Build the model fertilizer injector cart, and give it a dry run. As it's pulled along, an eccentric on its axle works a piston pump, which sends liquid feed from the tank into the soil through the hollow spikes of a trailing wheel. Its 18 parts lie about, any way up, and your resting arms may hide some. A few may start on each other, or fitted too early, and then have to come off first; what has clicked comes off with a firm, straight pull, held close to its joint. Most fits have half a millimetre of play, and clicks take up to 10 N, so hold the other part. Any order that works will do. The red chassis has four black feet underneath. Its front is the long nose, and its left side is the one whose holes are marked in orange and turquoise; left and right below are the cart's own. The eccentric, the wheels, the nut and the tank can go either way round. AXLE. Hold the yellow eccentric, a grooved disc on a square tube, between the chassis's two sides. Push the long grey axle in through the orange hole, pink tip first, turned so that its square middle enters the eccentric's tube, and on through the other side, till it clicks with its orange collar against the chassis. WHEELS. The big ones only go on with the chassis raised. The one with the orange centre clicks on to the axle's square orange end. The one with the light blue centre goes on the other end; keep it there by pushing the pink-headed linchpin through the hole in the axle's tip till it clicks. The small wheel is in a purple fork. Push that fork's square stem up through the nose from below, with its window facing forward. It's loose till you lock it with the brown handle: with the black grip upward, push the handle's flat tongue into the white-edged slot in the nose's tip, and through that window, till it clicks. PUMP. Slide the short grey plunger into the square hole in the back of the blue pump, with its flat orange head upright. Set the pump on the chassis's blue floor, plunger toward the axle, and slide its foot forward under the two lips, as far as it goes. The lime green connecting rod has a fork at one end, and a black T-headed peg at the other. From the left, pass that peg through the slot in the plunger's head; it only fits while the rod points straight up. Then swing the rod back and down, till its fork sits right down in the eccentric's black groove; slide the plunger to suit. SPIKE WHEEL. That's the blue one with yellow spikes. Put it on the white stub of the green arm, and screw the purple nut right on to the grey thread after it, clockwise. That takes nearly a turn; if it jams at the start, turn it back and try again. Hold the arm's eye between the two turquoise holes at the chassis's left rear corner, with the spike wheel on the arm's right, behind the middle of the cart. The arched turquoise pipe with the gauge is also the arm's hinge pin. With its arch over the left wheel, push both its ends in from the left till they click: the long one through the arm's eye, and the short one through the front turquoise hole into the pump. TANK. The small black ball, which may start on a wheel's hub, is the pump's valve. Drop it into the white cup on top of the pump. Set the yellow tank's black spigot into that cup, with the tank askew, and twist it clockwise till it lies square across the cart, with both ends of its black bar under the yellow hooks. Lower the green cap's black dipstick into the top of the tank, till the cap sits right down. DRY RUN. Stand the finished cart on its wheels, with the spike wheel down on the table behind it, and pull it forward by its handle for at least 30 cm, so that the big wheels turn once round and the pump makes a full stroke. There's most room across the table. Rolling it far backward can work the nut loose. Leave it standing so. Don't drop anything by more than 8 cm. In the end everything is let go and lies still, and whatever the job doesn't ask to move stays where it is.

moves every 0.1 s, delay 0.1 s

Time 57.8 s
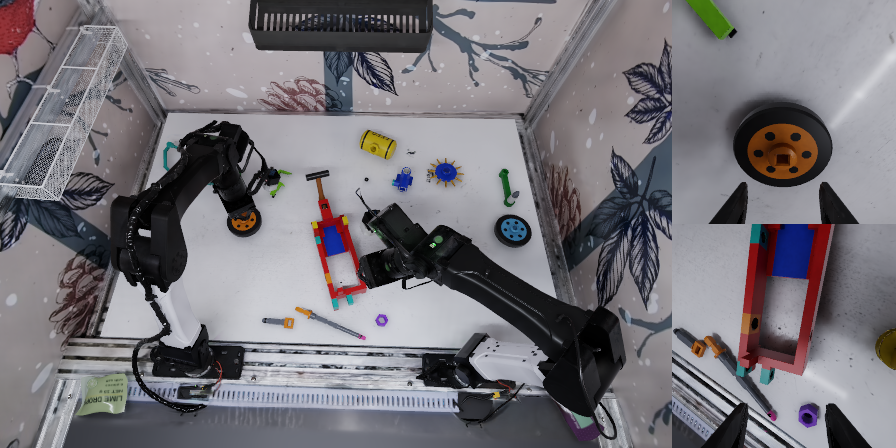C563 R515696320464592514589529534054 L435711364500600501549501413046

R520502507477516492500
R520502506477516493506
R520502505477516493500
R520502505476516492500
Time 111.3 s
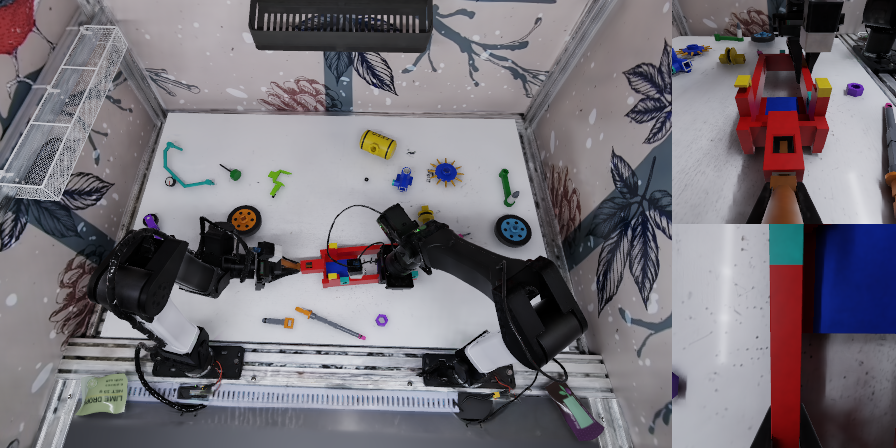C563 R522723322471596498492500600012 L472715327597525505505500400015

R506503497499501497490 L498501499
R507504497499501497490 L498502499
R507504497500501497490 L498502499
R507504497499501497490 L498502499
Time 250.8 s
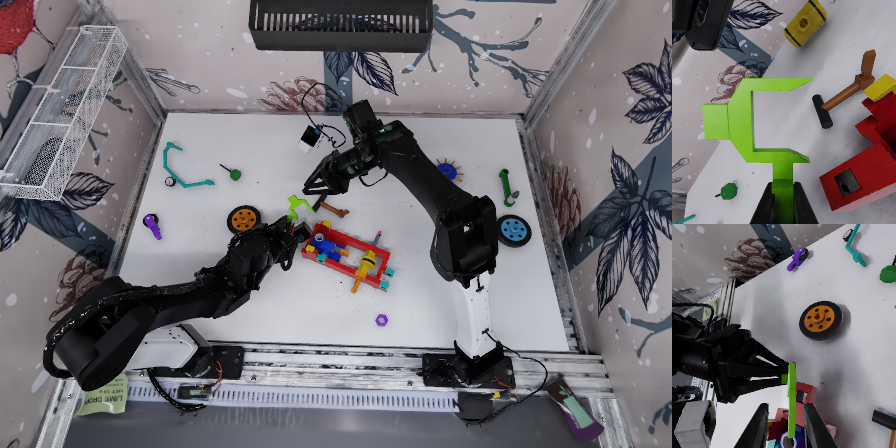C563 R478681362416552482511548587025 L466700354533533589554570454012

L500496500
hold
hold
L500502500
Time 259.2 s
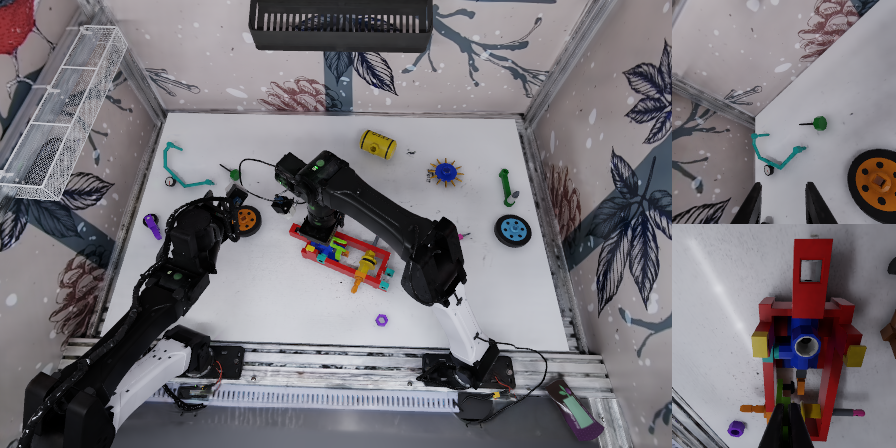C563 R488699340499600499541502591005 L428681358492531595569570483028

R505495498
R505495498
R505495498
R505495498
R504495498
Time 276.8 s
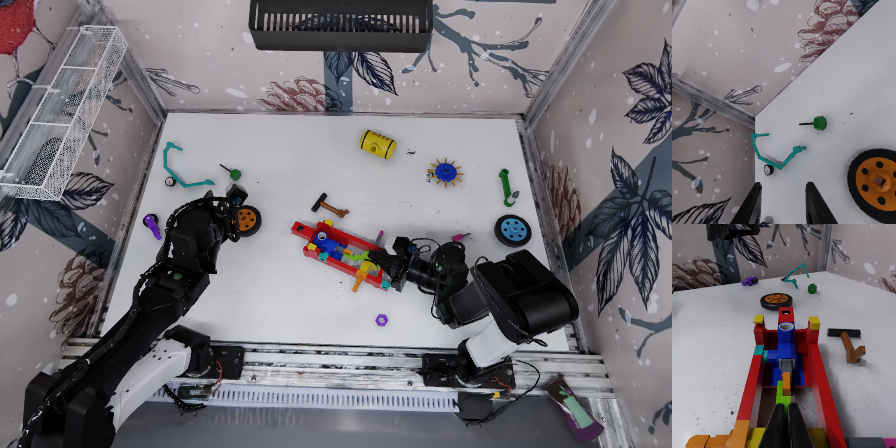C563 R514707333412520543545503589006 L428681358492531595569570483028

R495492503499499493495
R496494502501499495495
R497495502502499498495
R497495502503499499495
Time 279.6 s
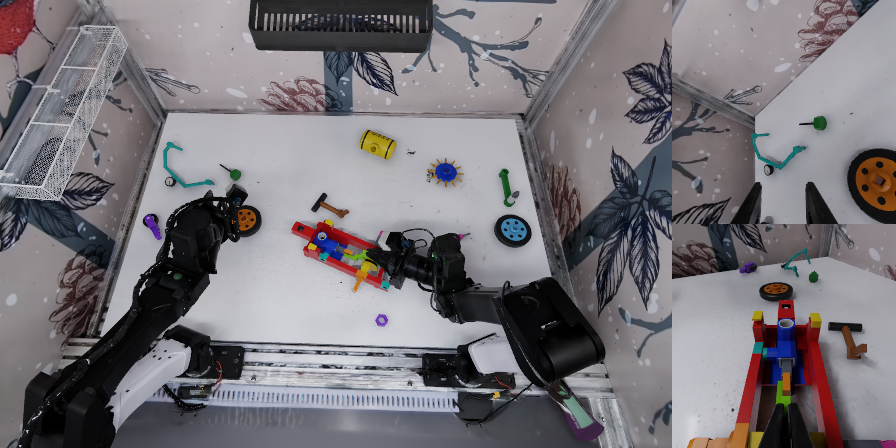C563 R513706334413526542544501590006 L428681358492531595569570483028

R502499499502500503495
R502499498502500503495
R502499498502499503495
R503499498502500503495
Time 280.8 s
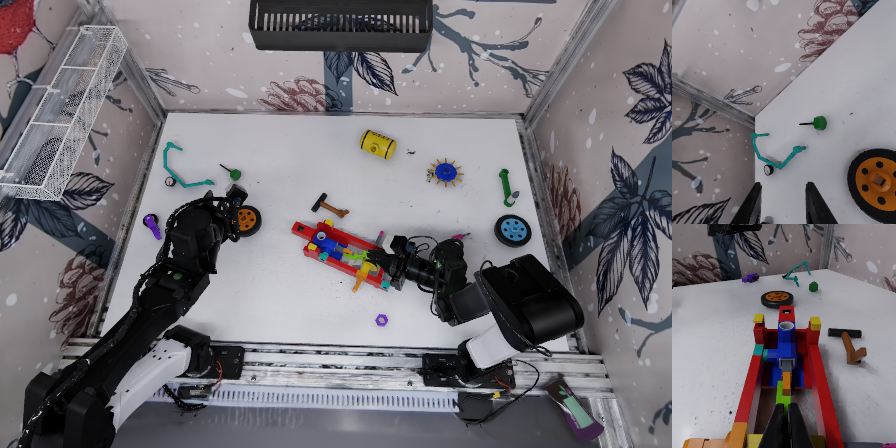C563 R514707333412519543543500590006 L428681358492531595569570483028

R502500497501499503495
R502500497
R502501497501500502495
R502502496501500502495
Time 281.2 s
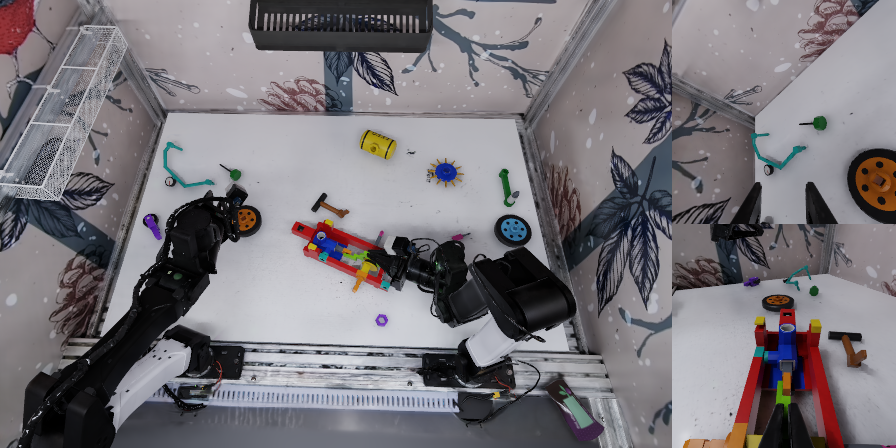C563 R514707333411516542543500590006 L428681358492531595569570483028

R502502496
R502503497
R502504497
R501504497
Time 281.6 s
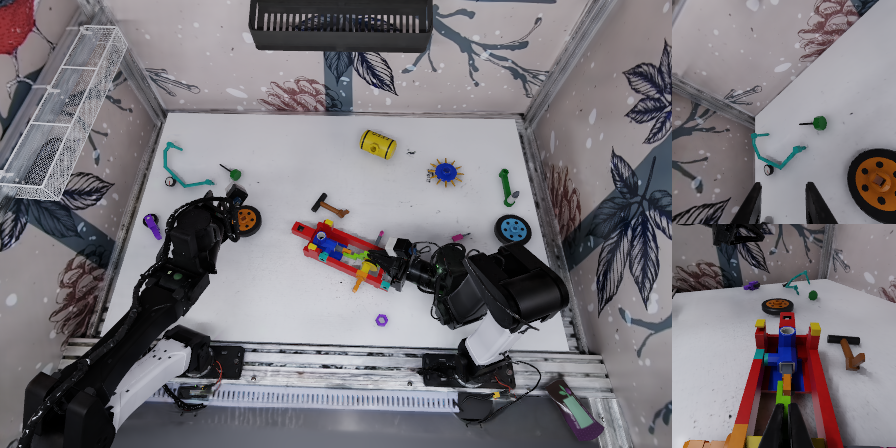C563 R514706333411514543543499590006 L428681358492531595569570483028

R501504497
R501504498
R501504498
R501503498
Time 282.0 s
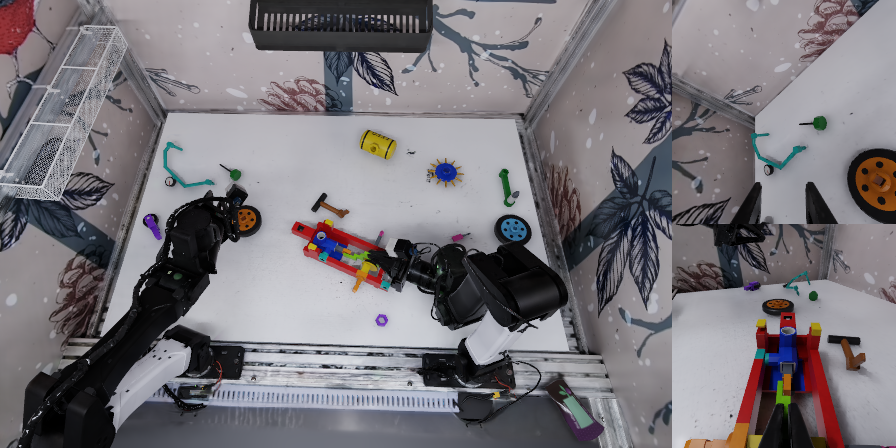C563 R514707333411514543543499590006 L428681358492531595569570483028

R501503499
R501503499
R500503499
R500503499
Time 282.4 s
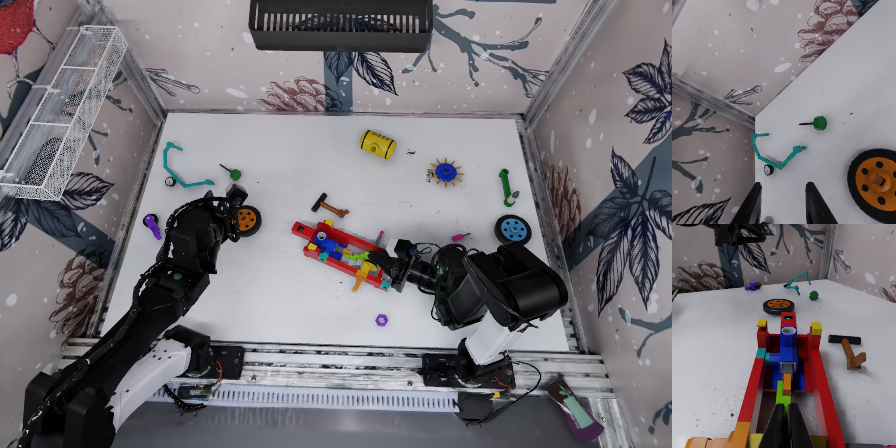C563 R514707333411514543543499590006 L428681358492531595569570483028

R500503500
R500503500
R500503500
R500502500
R501502500
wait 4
R500501500499500500517
R500501500499500500517
R500501500499500500514
R498501498
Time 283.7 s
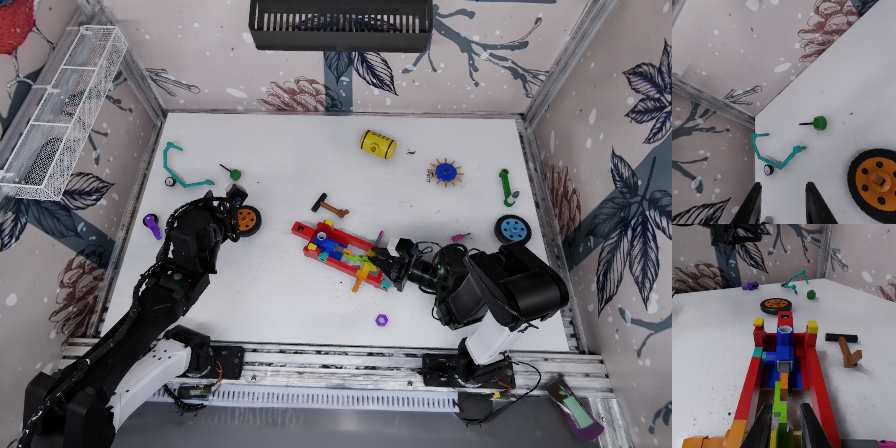C563 R515707333411514544544500590021 L428681358492531595569570483028

R498501498
R499501498
R499496499
R498490499
R498482499
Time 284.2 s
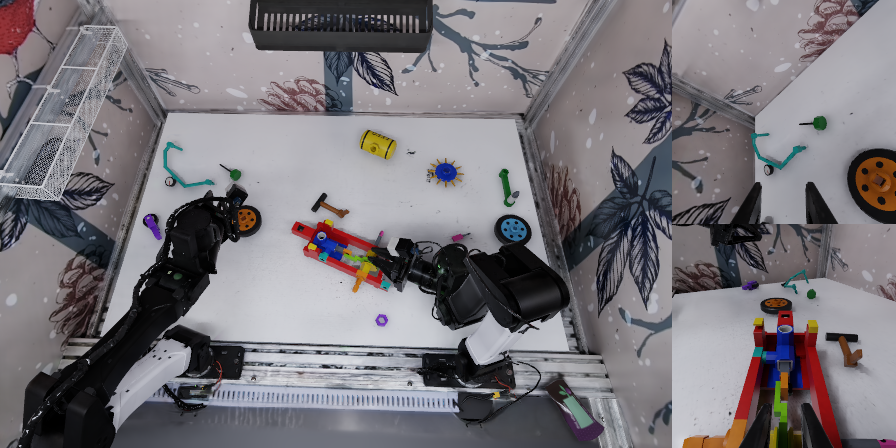C563 R515707333411516543544502590021 L428681358492531595569570483028

R499473501
R499467505506500502500
R499465508508500503500
R498471510508500503500
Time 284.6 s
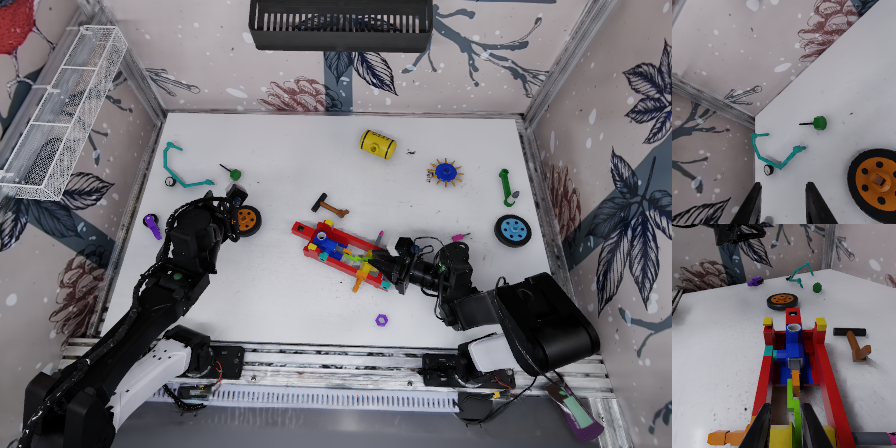C563 R515704330411520541543506590021 L428681358492531595569570483028

R498475510508500503500
R498475510510500504500
R497473510512500505500
R497469511514500505500
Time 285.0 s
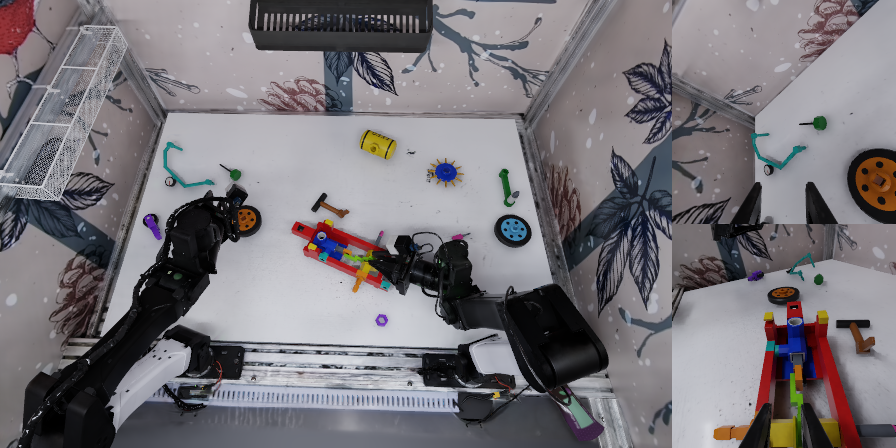C563 R515705330411523540543510590021 L428681358492531595569570483028

R497468512514500505500
R497470511514500505500
R498477508511500504500
R499486504508500503500
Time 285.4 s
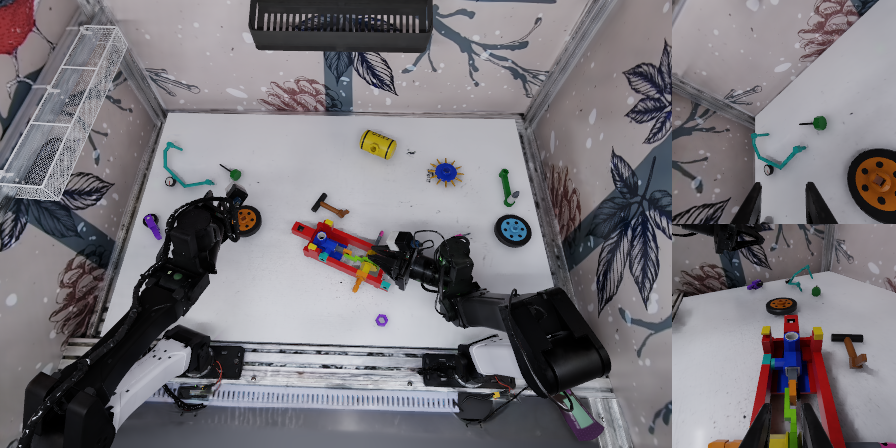C563 R515700332411518541543504590021 L428681358492531595569570483028

R500489503506500502500
R500492502504501502500
R500496501
R500498501
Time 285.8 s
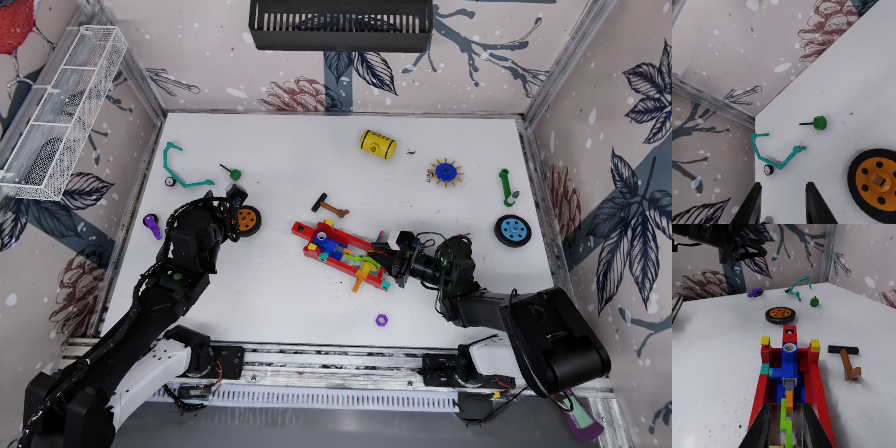C563 R514698333410514542542500591021 L428681358492531595569570483028

hold
R501503500
R501503500
R501504500
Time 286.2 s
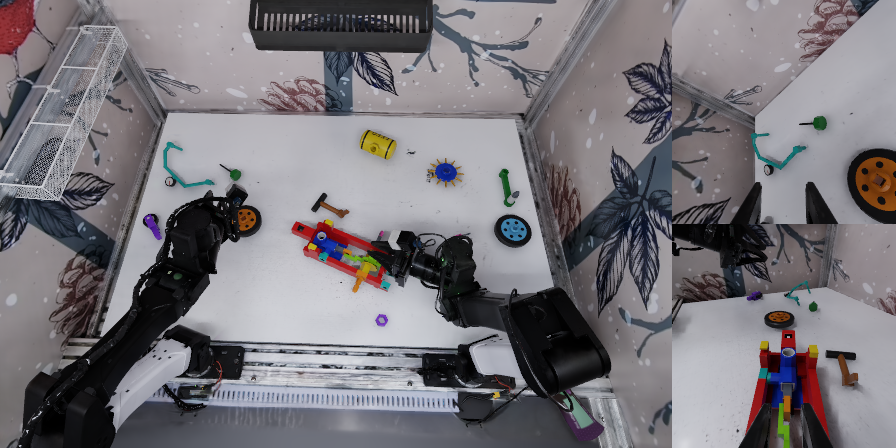C563 R514697333410513542543499590021 L428681358492531595569570483028

R501504500
R501503500
R501503499
R501503499
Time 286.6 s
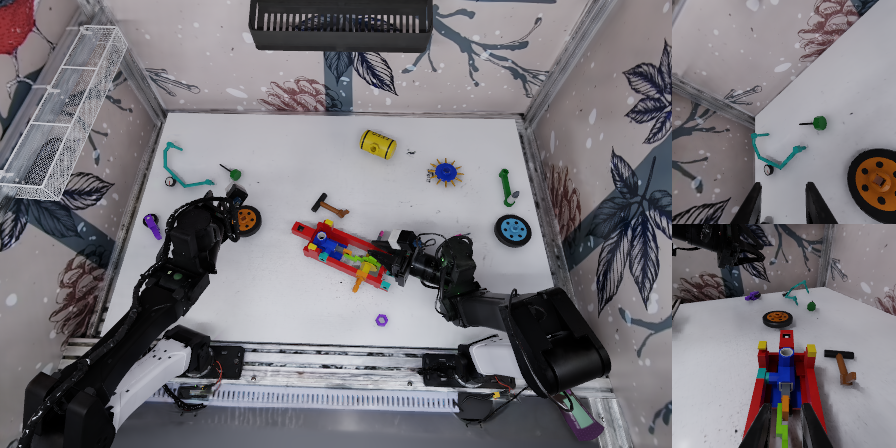C563 R515697333411514543544499590021 L428681358492531595569570483028

R504502502498501498500
R508502504497502497500
R517499511495505496500
R523496517494507494500
R529495522492508492506
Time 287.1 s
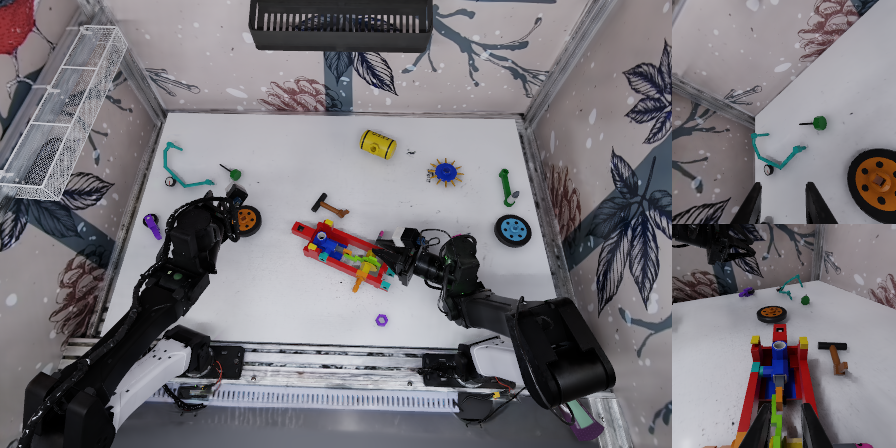C563 R520697336414518549550502587021 L428681358492531595569570483028

R532497522489508491506
R526503515488506492500
R526507512486505492500
R528507512485506491500
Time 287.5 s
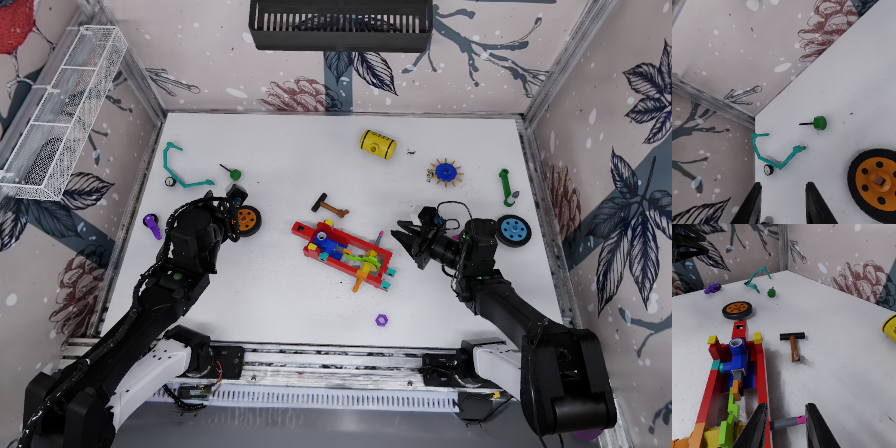C563 R530694344423528557560505579027 L428681358492531595569570483028

R527503513488506492500
R530501515489507492500
R532505516488507491500
R530505516488507492500
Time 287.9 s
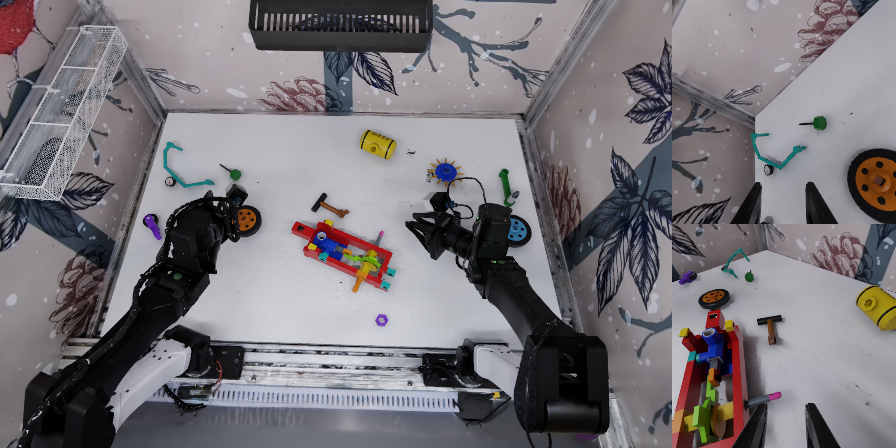C563 R541694350431539561569509572027 L428681358492531595569570483028

R531505517488508491500
R532506516487509491500
R530505516488508492500
R532504517488509491500
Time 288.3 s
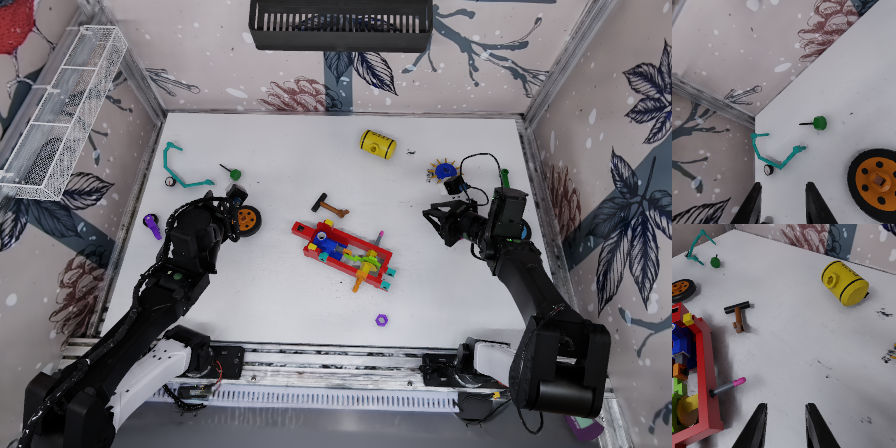C563 R552694357442551563577512562027 L428681358492531595569570483028

R534504517488509491500
R531504516489509492500
R533504517488510492500
R534504517487510491500
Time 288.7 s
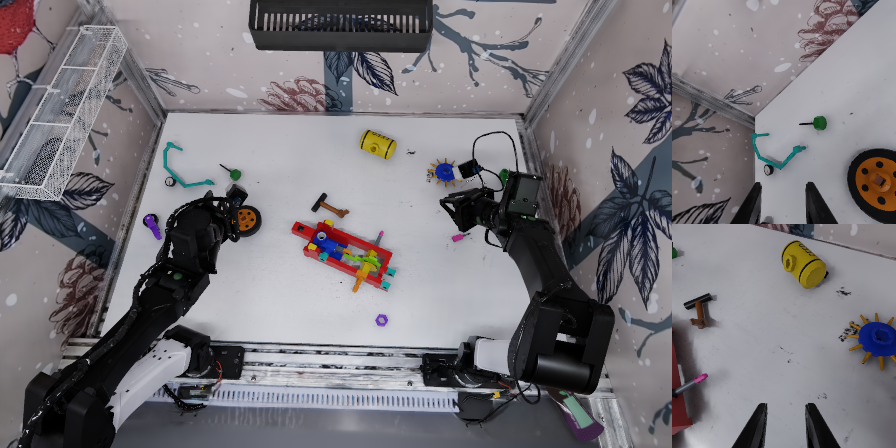C563 R562695364453561563585512552027 L428681358492531595569570483028

R532502516489509492500
R534502517489510491505
R535504516488510491505
R532504516488509492500
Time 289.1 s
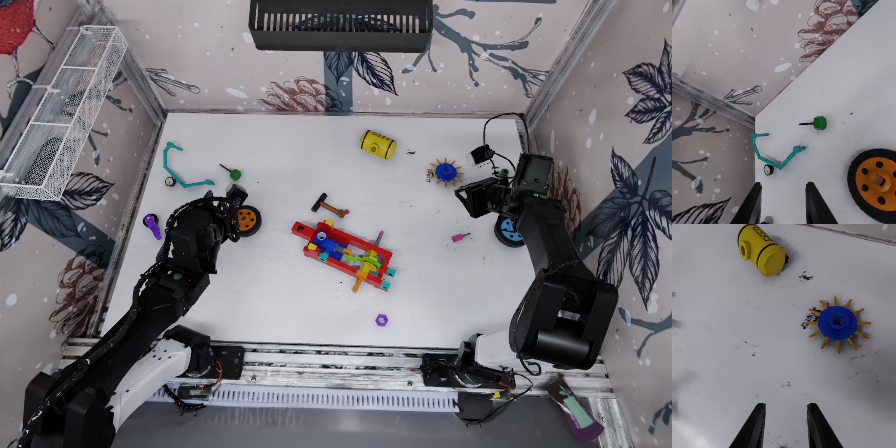C563 R573695371466571561591510540031 L428681358492531595569570483028

R534504516488510492500
R535505516487511492500
R532505514488510493500
R534509514487511493500
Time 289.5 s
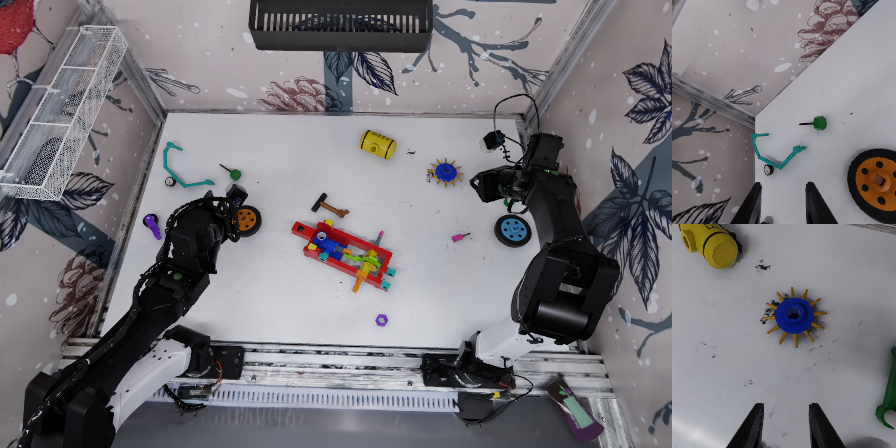C563 R584695378478579557596505529031 L428681358492531595569570483028

R534513513486512493500
R532514513487511493500
R532519513487511493500
R533523512487511494500
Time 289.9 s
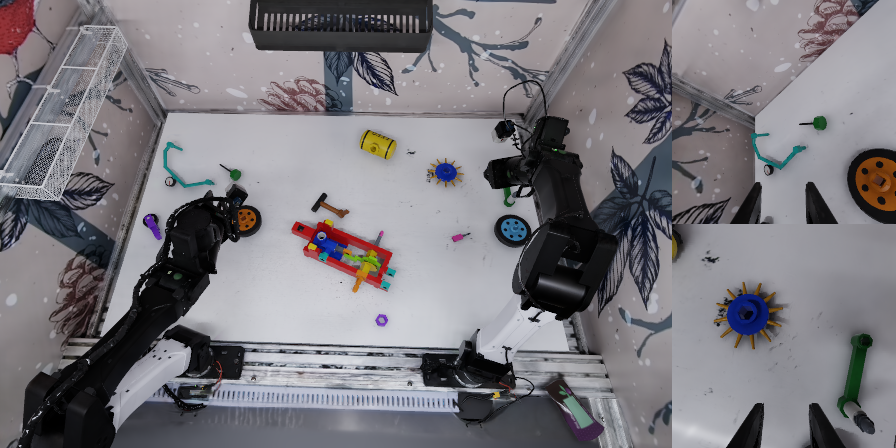C563 R594699384491586550598500518031 L428681358492531595569570483028

R533525513488512494500
R532527512488511494500
R527526509489510494500
R523522508491508495500
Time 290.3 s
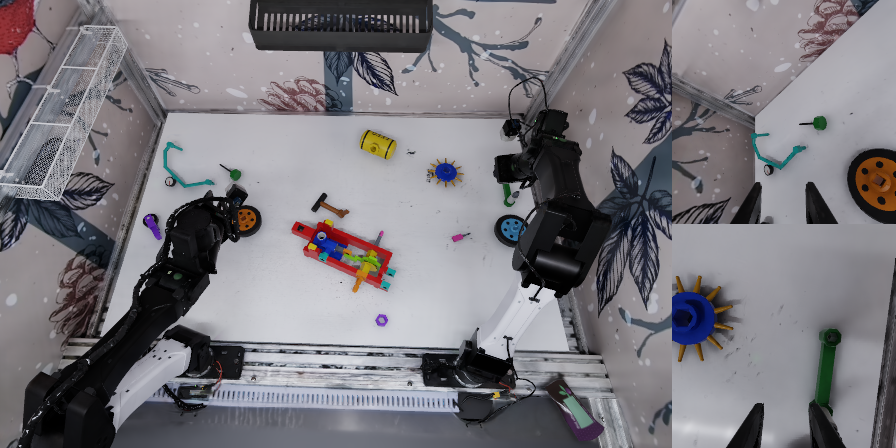C563 R604707390501591542600495507031 L428681358492531595569570483028

R520518505492507496500
R514512502494505498500
R512510502495504498500
R509509501495504499500
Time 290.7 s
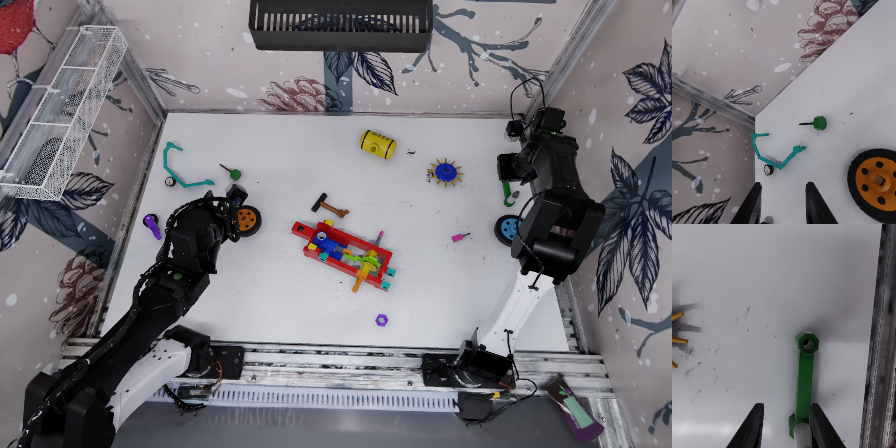C563 R609712392507593537600492502031 L428681358492531595569570483028

R509510502495503499500
R508511501495503499500
R507511500495503500500
R507510500495503500500
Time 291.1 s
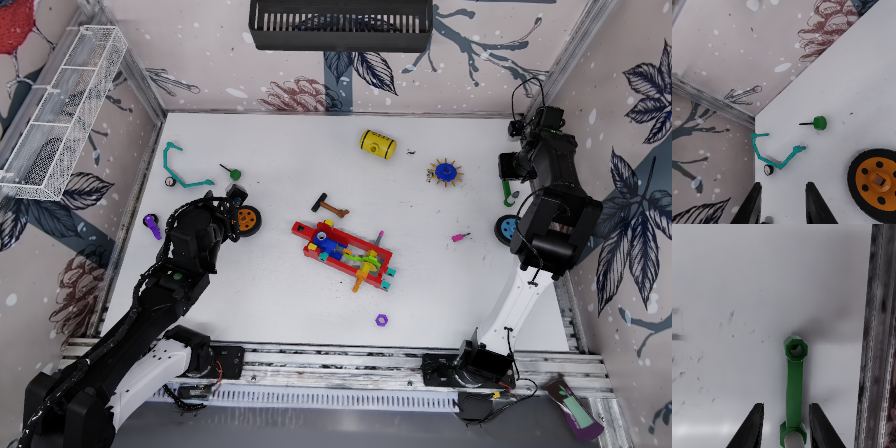C563 R611714393510593535599490499031 L428681358492531595569570483028

R507509500496502500500
R506508500496502500500
R504507498496501500500
R503505498497501500500
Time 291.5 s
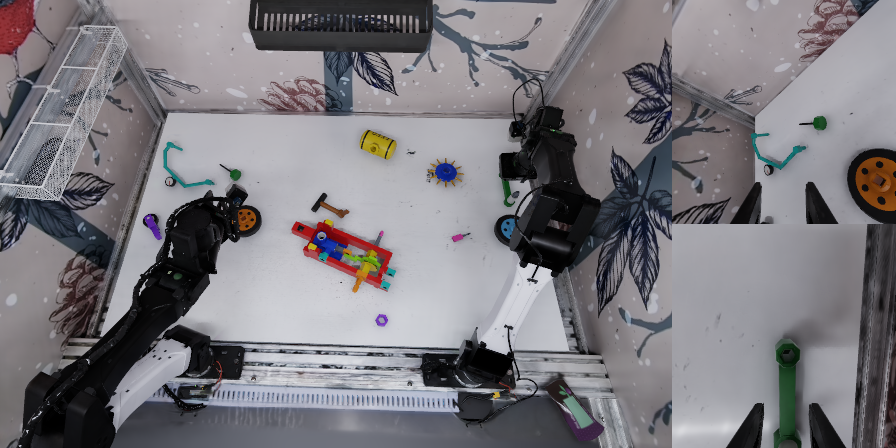C563 R613715394512594533599489497031 L428681358492531595569570483028

R501504497497501501500
R501504497497500501500
R501504497497500501500
R501504497
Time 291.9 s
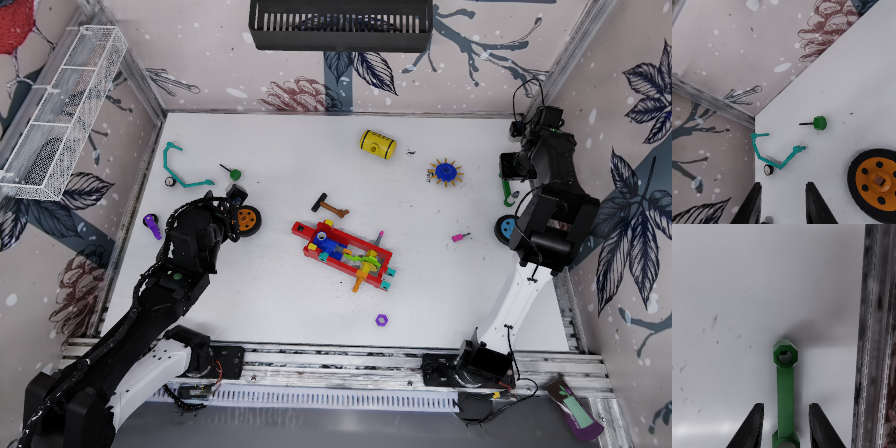C563 R613715394512594533599489497031 L428681358492531595569570483028

R501504497
R500503497
R500502499
hold
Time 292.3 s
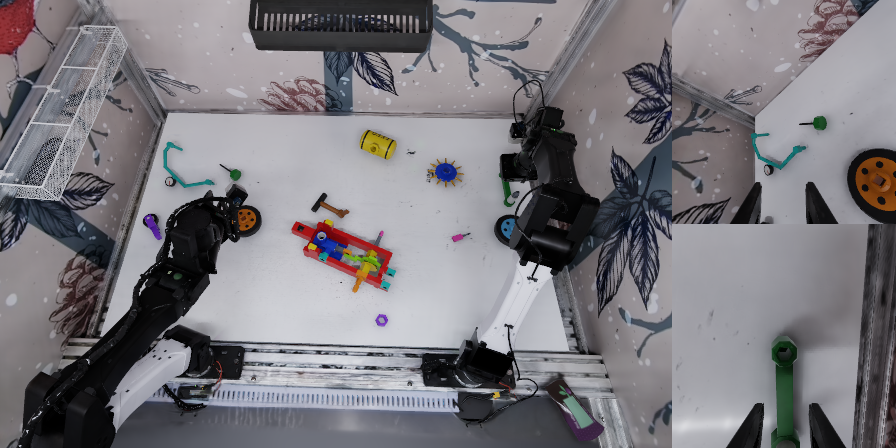C563 R613716393511595531599489497031 L428681358492531595569570483028

hold
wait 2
R500504501500500501500
R500508502501501502500
R501513503
